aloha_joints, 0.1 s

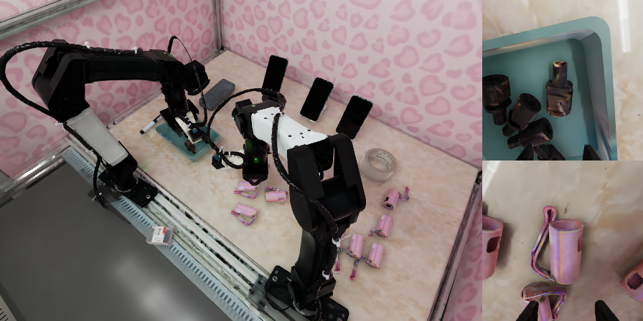R joints 54 105 80 -65 0 -68, 201 -36 77, 0 0 -100, 85 53 0, 39. L joints -15 82 57 -65 0 98, 227 245 81, -1 1 -100, -92 38 1, 34. Camera -169 -224 733, 49 31 -81, 53 -84 0
[-0.265, 1.438, 0.994, -1.131, -0.002, 1.712, 0.38, 0.937, 1.825, 1.391, -1.142, 0.005, -1.194, 0.44]

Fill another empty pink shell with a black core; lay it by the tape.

[-0.370, 1.439, 0.962, -1.097, -0.001, 1.612, 0.28, 0.956, 1.850, 1.357, -1.082, 0.004, -1.166, 0.43]
